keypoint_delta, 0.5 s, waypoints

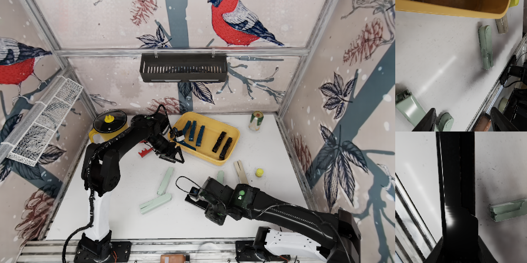R 52 755 250, -28 93 22, 44 -8 90, 31. L -90 751 464, 60 76 -25, 64 -65 -41, 60. Camera 869, 0 76 65, 100 0 0

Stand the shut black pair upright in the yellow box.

R478482528482487511444487473 L474489448510449474538468454
